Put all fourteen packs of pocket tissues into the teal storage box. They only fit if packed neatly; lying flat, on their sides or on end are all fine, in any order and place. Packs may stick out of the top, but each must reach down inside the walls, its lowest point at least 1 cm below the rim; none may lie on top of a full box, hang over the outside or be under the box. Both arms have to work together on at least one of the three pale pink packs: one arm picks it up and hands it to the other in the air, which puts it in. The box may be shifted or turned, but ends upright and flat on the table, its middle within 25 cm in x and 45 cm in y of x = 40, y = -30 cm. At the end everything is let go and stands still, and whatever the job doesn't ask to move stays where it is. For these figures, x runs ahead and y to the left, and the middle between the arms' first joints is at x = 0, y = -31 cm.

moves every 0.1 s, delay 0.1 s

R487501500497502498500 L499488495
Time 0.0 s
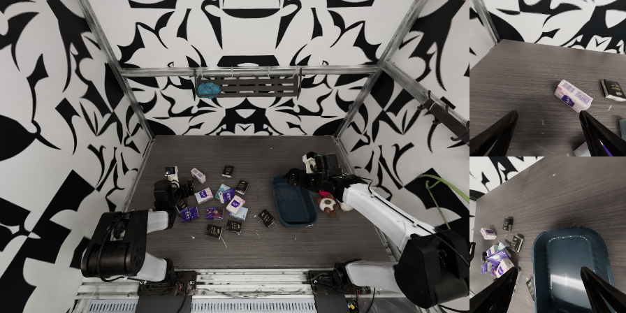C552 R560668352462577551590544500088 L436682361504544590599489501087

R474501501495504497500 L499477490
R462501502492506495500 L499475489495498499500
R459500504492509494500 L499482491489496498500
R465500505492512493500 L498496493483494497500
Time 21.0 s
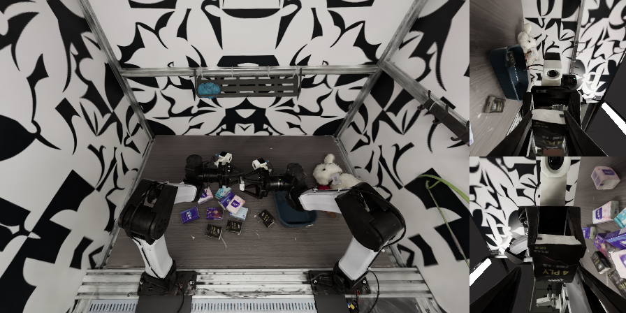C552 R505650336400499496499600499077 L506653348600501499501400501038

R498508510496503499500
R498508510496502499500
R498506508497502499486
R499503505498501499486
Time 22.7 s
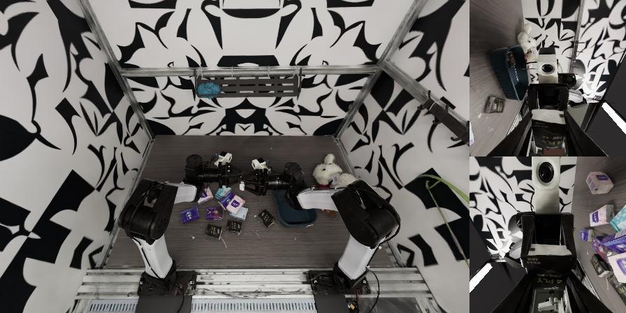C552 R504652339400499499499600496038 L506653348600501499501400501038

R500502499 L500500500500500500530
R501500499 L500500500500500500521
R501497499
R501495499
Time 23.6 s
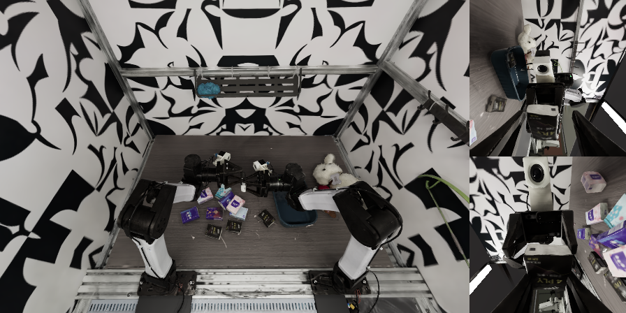C552 R506654339400502500502600494038 L503652349600501500501400500067

R525503496501497486490 L462505488498500510500
R524509493500496483490 L463512483496500515500
R524516493498495480490 L460521480493500519500
R523516493497496482490 L460525477491499519500
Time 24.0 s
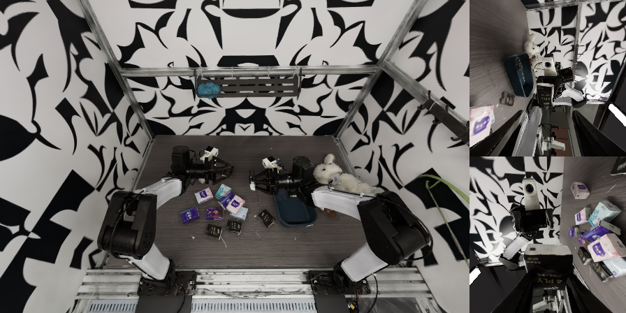C552 R515653339401515502515599499038 L492649351599509505509401495067

R525516490497496481490 L451522472491498523500
R528517488497496480490 L444520468491497526500
R525514490497497482490 L448519466491498525500
R528513490498497481490 L446519462490499527500
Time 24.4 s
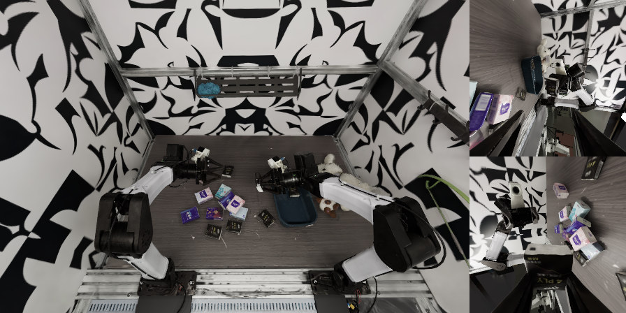C552 R522656339405532500532595499038 L482651351597523510524403497067

R529513489497497479490 L447519460489499527500
R526510490498498482490 L460517462489501522500
R528510490498498481490 L464514464489501520500
R530513489497498480490 L464510468491500520500
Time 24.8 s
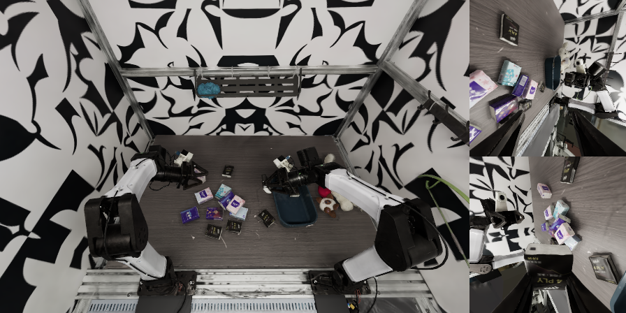C552 R529659338413549499549587501038 L466655346587547514547412502067

R527508492498498482490 L466507474493500517500
R528507493498499482490 L464506475493499518500
R530510492497499480490 L462507475493499519500
R527509492497499482490 L467507477493499517500
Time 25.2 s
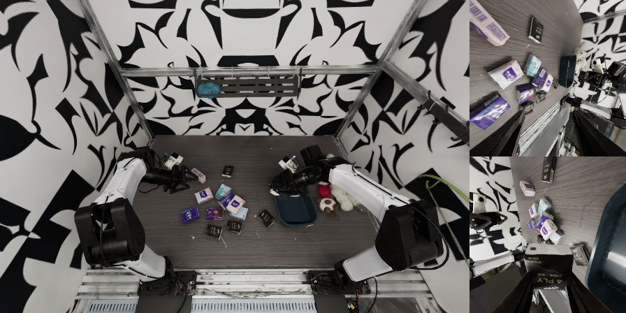C552 R537662337423564499564577503038 L455657342576563516563422506067

R529508493497499481490 L464507476493498518500
R531509492497499480490 L463507476492498519500
R528507493497500483490 L466506477492498516500
R529508493497500482490 L464506477493498517500
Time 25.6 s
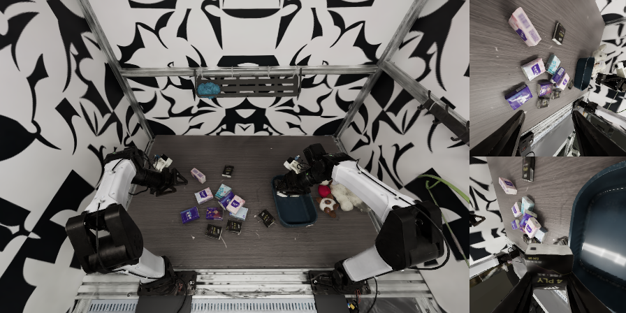C552 R545664336436577499577564504038 L442658339562577518576436510067

R531509493497500480490 L462507476492498518500
R527506495498500482490 L467506477493498516500
R529507495498500481490 L464505477493498518500
R531509494498500480490 L462505476493498519500
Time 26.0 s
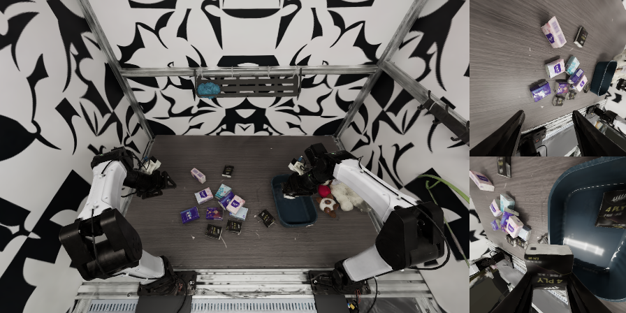C552 R552667335451587499587549505038 L431659336546587519586451515067

R528508494498500483490 L466505478493498517500
R528510494498500482490 L463505479493498517500
R528512494498501481490 L462506480494498518500
R526512494498501482490 L464505482495498517500
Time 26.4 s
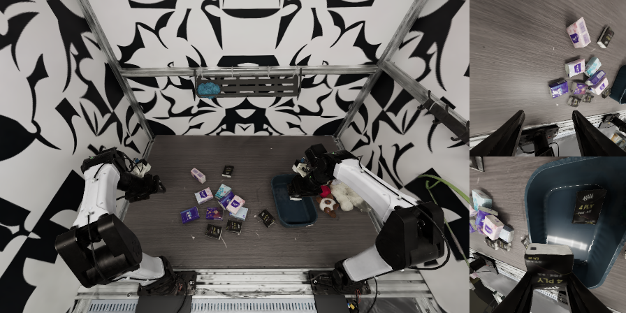C552 R559670335467594500594533507038 L419660332528594518593468520067

R523515492497501482490 L467505482495498516500
R521517491497501483490 L472506483495499514500
R518517491497501484490 L476508483494499512500
R514516493497501486490 L480509483494499509500
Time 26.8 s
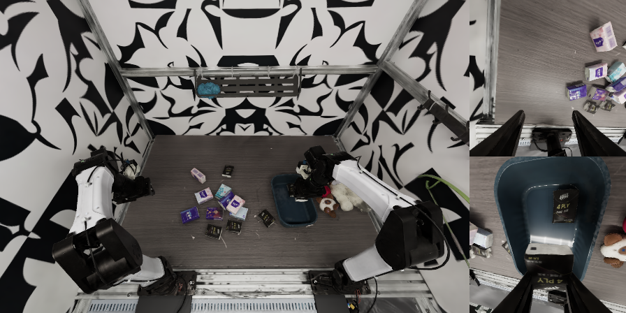C552 R566674335483598501598517507038 L409660329511598519596484523067

R510511495497501490490 L488509484494499506500
R508511496497502491490 L491509485494500504500
R506513495496502492490 L493508486494500504500
R505515494496502492490 L493508486494500503500
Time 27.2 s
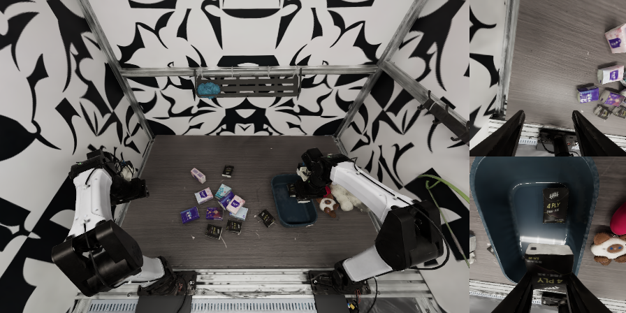C552 R569676335492600503599508509038 L404660328503598518597493525067

R504516493496503492490 L493508485494500503500
R505516494496503492490 L493509485494500503500
R505515494496503492490 L493509485495500503500
R504513495496503493490 L496508486495500502500
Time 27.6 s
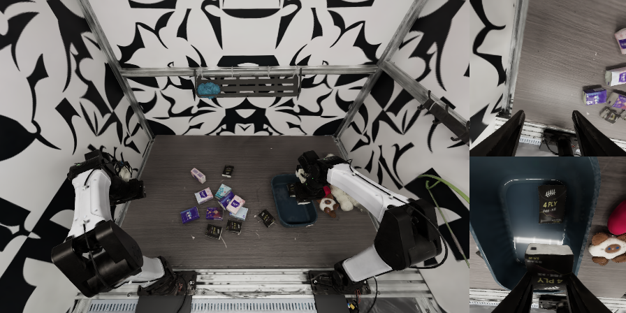C552 R569678335498600504600502509038 L401660327498598517597498526067

R503510494495503495490 L499507487495500500500
R503508494495503496490 L502507489495500499500
R503507494495503497490 L503507489495500498500
R502506493495503498490 L503507489495500498500
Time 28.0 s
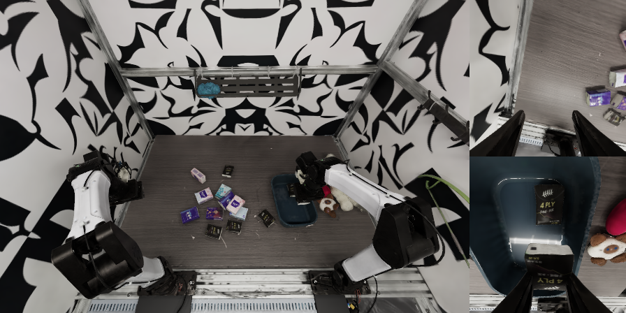C552 R570680335501600504600498509038 L400660327496598518596500526067

R502506493495503498490 L504507489495501498500
R502505494496502498490 L504507489495501498500
R501503494497501499490 L504505491496501498500
R501501496 L502503494
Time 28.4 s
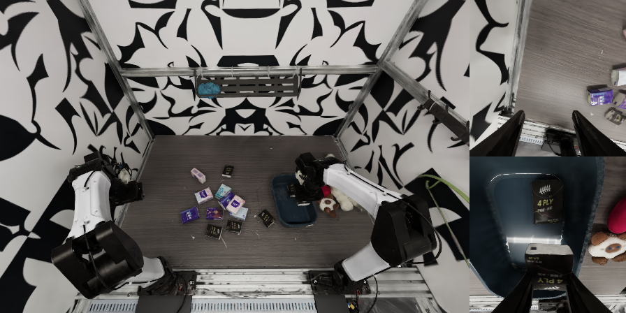C552 R570681334503600501600497507038 L400662326496599516597500526067

R501500497 L502501497
R501500498 L501501498
R500500498
hold
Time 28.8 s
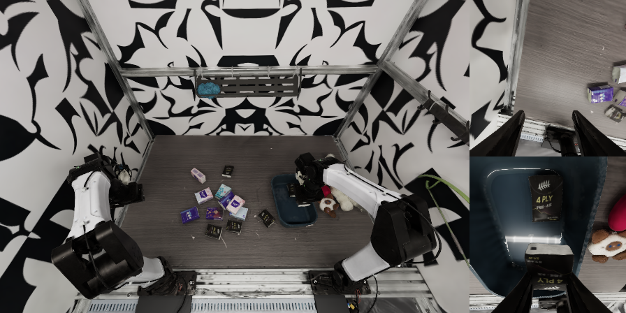C552 R570681333503600500600497507038 L400662325497599514597499526067

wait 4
R499509502
R498519504500499500490
R498527506501498500490
R497531509502497501490
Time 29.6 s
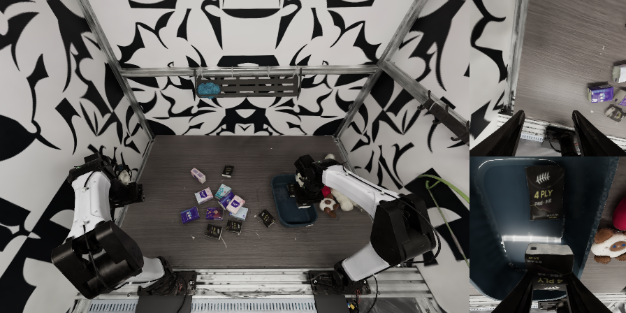C552 R571684332504600498600496507038 L400662324497599514597499526067

R497529510503497501490
R496526512504497501490
R496522512504497501490
R497520510504498501490
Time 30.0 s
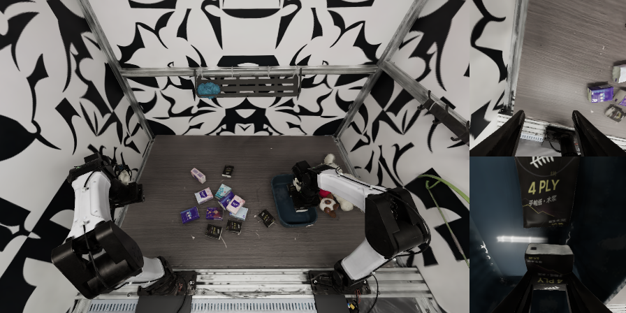C552 R570693332504600497600496508038 L400662324497599514597499526067

R497516509503498501490
R497513508503498501490
R497508508502498501490
R498505506
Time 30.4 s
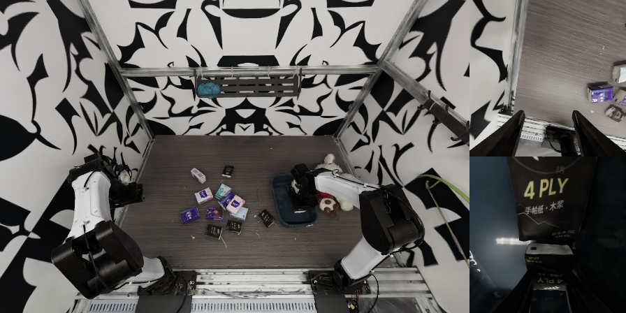C552 R570698333504600499600497508038 L400662324497599514597499526067

R498503505502498501514
R498503505501498501513
R499503504501498500509
R499503504
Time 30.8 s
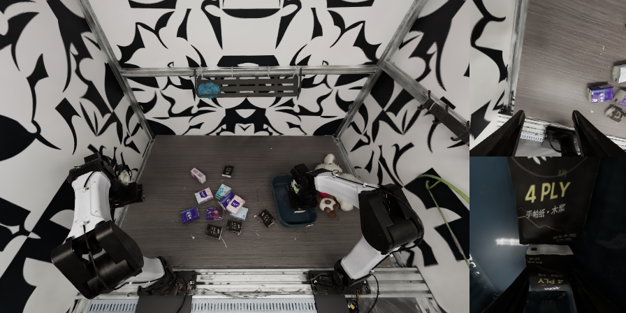C552 R570698334503600500600497509050 L400662324497599514597499526067

R499502504
R499501503
R499486503
R499472503
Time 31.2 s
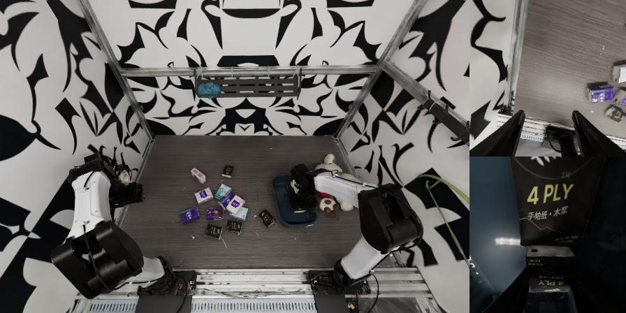C552 R570698334503600500599497510050 L400662324497599514597499526067

R499449502501497501500
R499431499501494501500
R484427489501487502500
R470432480501482502500
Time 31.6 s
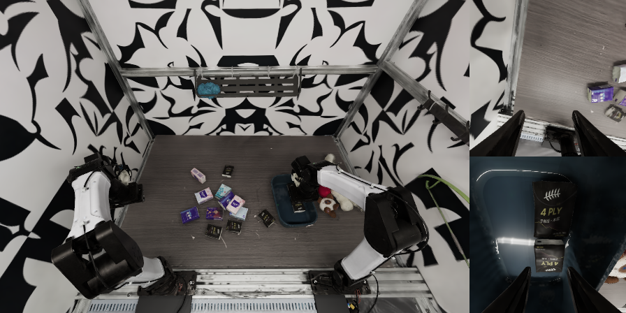C552 R569686337502600503599497513050 L400662324497599514597499526067

R460455471498480502521
R460473469497482501521
R463482473498485501511
R474485481499491502500
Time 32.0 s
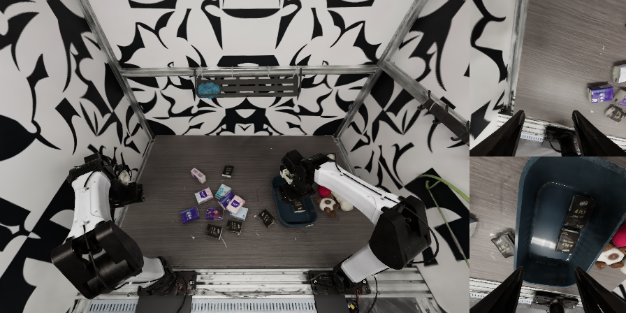C552 R556674332501600504594498535070 L400662324497599514597499526067

R471486486500491503500
R468489486500491503500
R461491485501489503500
R467494486500491503500
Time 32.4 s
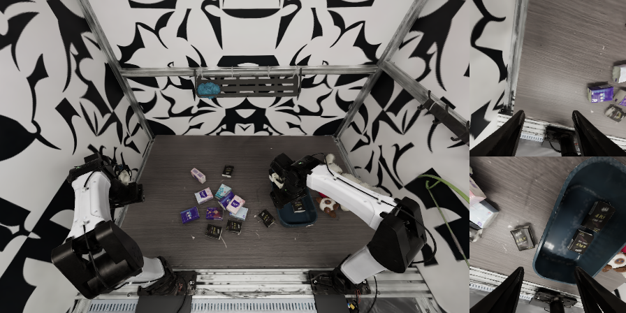C552 R547672328499600505589498545070 L400662324497599514597499526067

R468495488500492503500
R465493489501492503500
R458493489501490504500
R465493489501492504500
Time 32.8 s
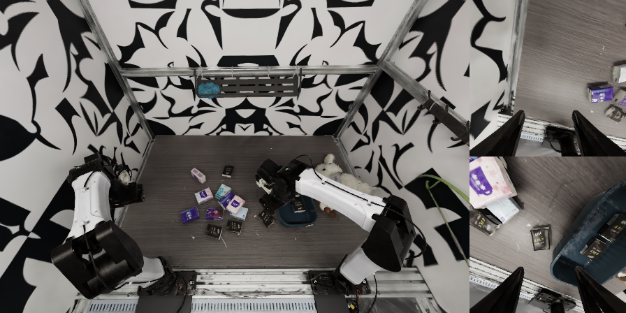C552 R535672323498600505581499559070 L400662324497599514597499526067

R467494490501493504500
R465493490501492504500
R458493489501490504500
R465493490501491504500
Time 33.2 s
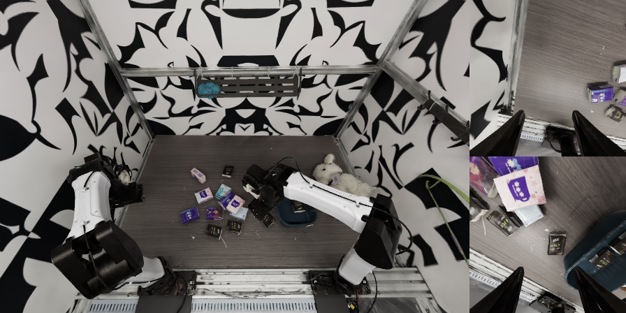C552 R523672320495600506573500568070 L400662324497599514597499526067

R466494489501491503500
R465493489501490503500
R458493488501488504500
R467494488500490503500
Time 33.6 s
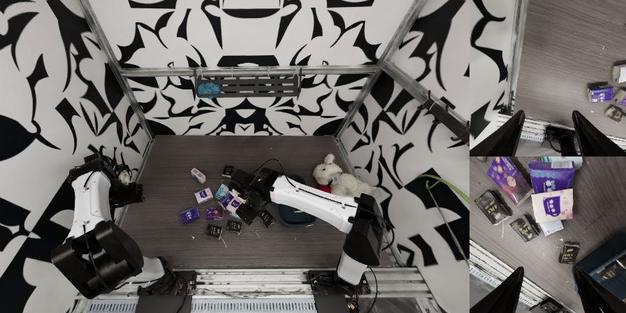C552 R511671317492599507565500576070 L400662324497599514597499526067

R469495488500490502500
R467495488500489502500
R460495486500487503500
R469496486500489502500
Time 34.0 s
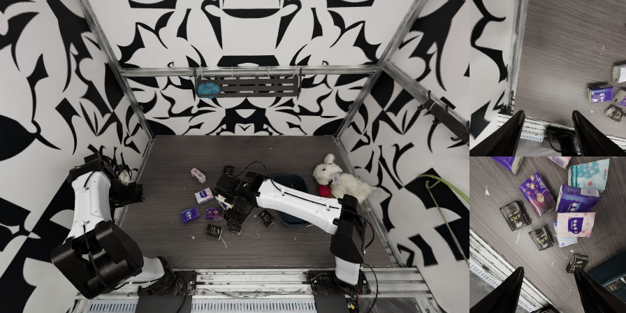C552 R500671314489599507555500583070 L400662324497599514597499526067

R471499486499489501500
R470502487499488501500
R467503488500488502500
R471509486499488502500
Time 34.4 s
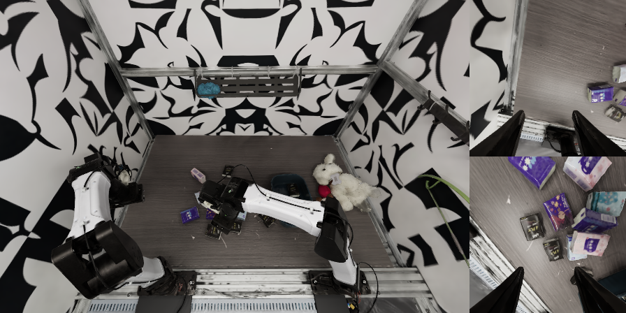C552 R488673311487599507545500590070 L400662324497599514597499526067

R478510489499489502500
R482509493499491502500
R483507496500493503500
R486502497500495503500
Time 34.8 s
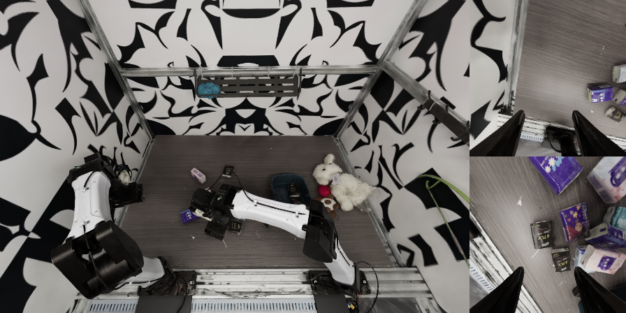C552 R483678307488599505535499594070 L400662324497599514597499526067

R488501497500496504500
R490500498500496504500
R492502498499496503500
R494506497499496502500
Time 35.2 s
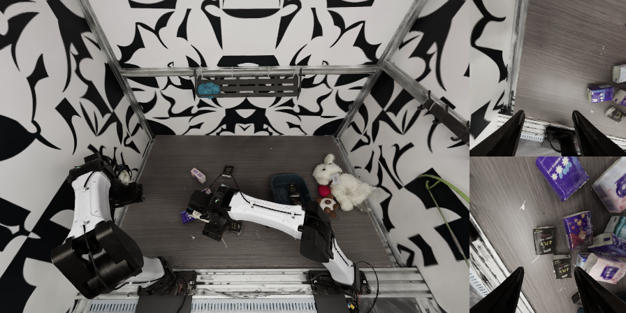C552 R480680307486599506531499595070 L400662324497599514597499526067

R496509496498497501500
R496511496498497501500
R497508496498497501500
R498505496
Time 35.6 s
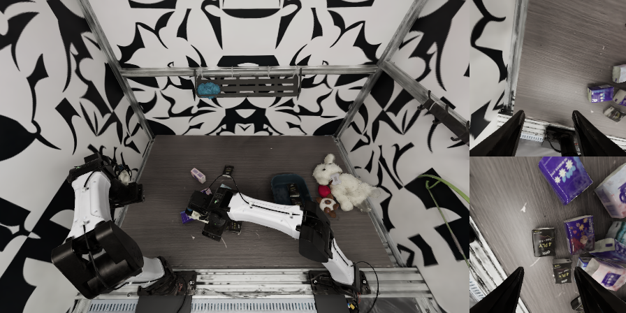C552 R479682308485599506528499596070 L400662324497599514597499526067

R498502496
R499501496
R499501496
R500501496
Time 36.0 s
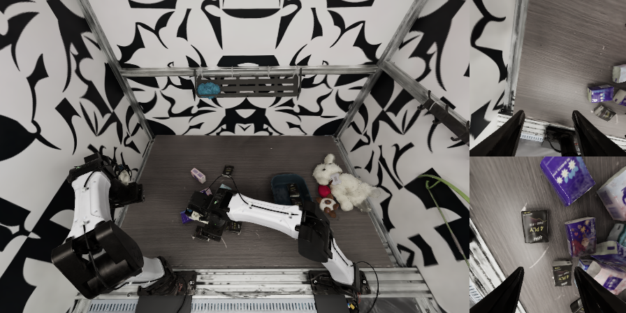C552 R479683308484599506526499596070 L400662324497599514597499526067

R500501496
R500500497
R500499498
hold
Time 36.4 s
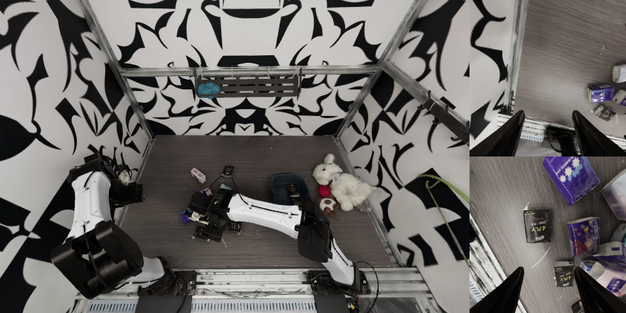C552 R479683307484599504526500597070 L400662324497599514597499526067

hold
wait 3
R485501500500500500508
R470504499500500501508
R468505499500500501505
